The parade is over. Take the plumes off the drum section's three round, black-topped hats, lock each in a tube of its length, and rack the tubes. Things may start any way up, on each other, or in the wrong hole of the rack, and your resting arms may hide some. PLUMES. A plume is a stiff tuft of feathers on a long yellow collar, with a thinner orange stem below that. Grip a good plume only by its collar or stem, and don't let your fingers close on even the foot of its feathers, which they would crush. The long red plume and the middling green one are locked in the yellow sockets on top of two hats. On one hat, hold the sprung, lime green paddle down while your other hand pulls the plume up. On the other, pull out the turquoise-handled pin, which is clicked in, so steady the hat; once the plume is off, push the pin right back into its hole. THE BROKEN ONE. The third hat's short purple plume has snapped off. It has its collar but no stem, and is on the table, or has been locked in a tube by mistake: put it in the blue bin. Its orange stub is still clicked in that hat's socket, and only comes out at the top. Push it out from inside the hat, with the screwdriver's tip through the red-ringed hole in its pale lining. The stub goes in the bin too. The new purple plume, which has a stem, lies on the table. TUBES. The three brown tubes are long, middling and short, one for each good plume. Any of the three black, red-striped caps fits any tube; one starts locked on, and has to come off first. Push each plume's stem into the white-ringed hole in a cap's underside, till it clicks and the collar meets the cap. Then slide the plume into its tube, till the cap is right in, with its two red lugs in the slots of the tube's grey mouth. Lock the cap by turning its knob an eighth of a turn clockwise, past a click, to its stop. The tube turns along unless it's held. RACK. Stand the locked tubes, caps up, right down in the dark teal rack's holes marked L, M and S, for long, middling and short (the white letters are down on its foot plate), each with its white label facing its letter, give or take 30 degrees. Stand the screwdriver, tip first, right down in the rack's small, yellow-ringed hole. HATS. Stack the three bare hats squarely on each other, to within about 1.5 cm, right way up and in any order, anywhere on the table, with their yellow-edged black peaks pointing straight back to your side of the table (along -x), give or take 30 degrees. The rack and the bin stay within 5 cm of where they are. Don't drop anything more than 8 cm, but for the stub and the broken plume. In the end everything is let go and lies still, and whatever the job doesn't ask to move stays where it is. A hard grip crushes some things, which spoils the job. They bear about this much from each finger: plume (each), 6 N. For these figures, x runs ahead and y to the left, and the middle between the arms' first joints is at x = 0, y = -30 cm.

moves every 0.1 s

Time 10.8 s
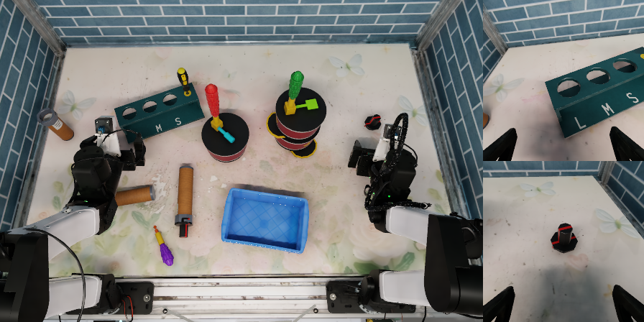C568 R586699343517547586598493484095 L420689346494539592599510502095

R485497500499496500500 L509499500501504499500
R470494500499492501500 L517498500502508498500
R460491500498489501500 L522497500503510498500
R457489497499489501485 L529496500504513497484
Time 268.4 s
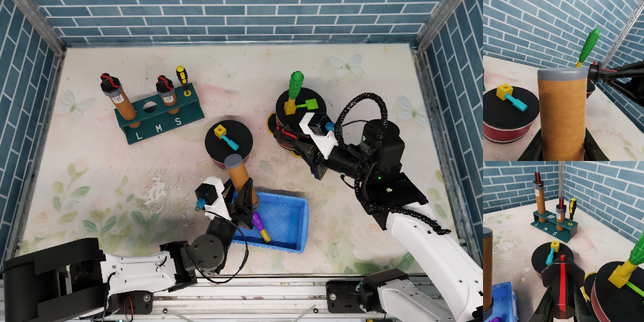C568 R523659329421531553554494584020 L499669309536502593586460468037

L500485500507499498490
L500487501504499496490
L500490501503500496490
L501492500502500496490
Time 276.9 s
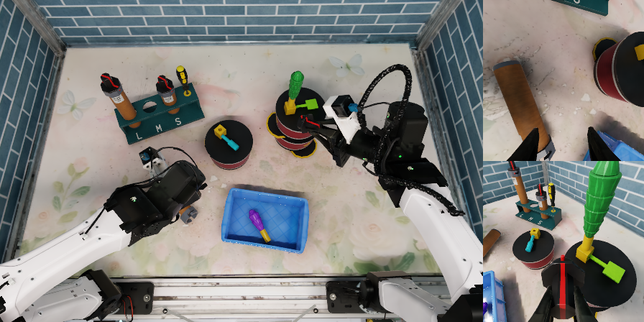C568 R537662337427540555560501580020 L464689312505584554586469540049

R517495510499502499490 L533477533521510502500
R518496512499504497490 L537474535522511501494
R515496512498505496490 L540471536524512501494
R512496511498504496490 L535472532521510500500
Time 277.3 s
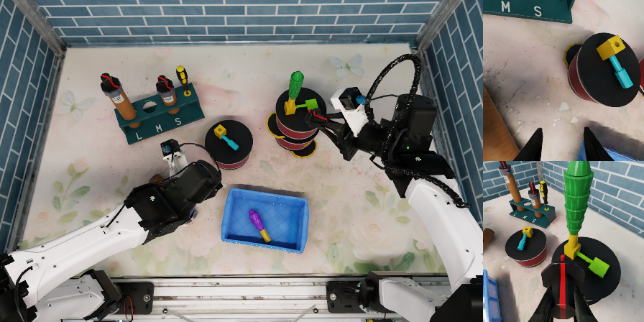C568 R541661340429542557563501578020 L474688318510576564592468524042

R513497513497506494490 L537469532523511500495
R513499513496508493490 L539466534525512501495
R512499511496507494490 L534468529521510500500
R511499511495507493490 L536465529522511500494
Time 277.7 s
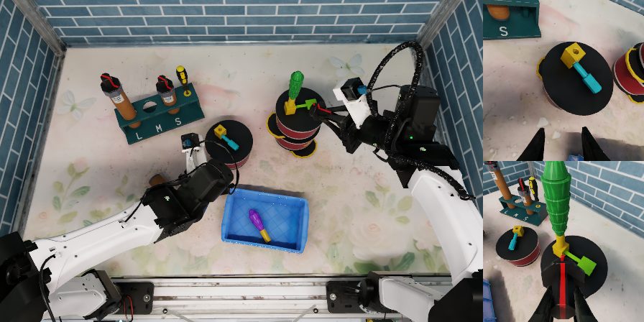C568 R543660344434547558566500575020 L482686324516568572595470508037

R510499512494507492490 L539461530525512500494
R509497514493508491490 L546457531527515500495
R507497514492507491490 L549455531529516501500
R506499513490507491490 L550451530529516500500
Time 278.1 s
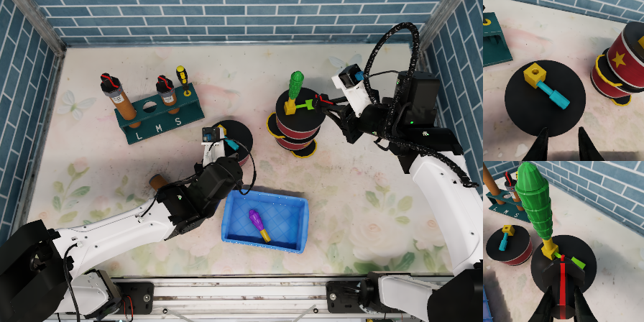C568 R545658348440554559570500571020 L493683330525556579596475487031

R506500512489507491490 L551447529530516499500
R505503507491506493490 L539452523524511497500
R504504506491505492490 L539452521524512497500
R503505507490505492490 L542453520524513497500
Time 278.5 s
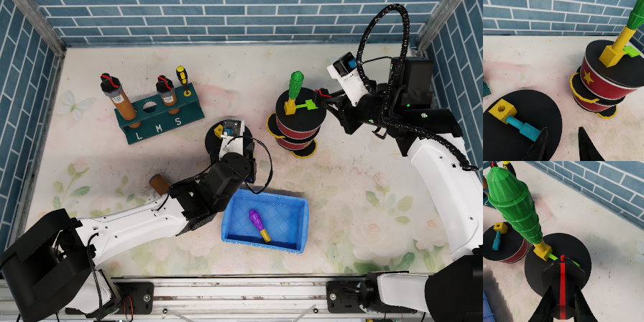C568 R544658351446563556572501569020 L502678335534543584594483471031

R503503508492504494490 L537458517521512496500
R502505508493504494490 L537459517521512496500
R502508506492504494490 L534459516521512496500
R500507508493504494490 L534459518520512495500
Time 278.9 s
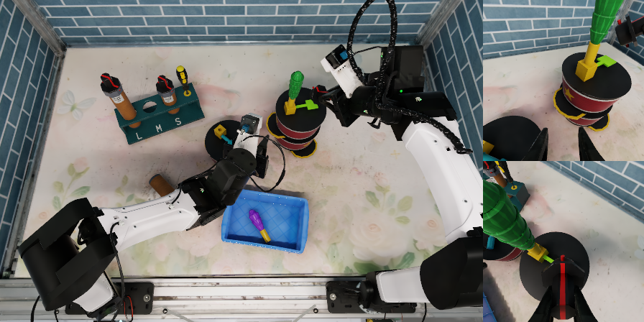C568 R543659354450569552573501568020 L511675339542534584590490458031

R501505506494504495490 L527461514517509495500
R502506505495504496490 L524462513516508494500
R501505505496504496490 L520464515516507494500
R500506506497503496490 L518467516515506494500
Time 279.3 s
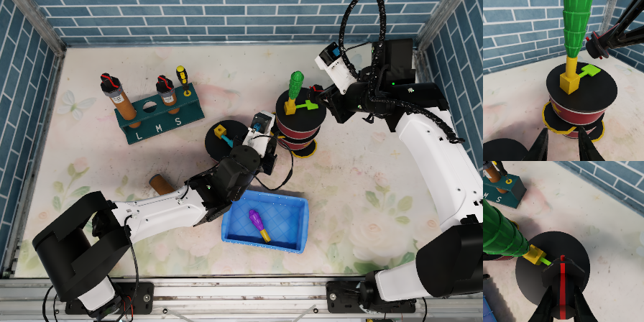C568 R542661356453573550574502567020 L516673341549528583587496450031

R500505505497503496490 L515469515514506494500
R501504505497503497490 L514467514513505494500
R501503506498503497490 L515466513513505493500
R500503506498503497490 L515466513513505493500
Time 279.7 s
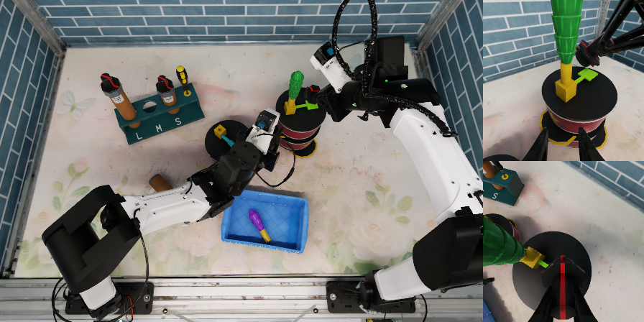C568 R541663357455575548574501567020 L519673343552525582584500446031

R500503505498502497490 L513468512512504493500
R502501504498502498490 L510469510511503493500
R504499503499502499490 L508468508510502493500
R504499501 L507468507509502492500
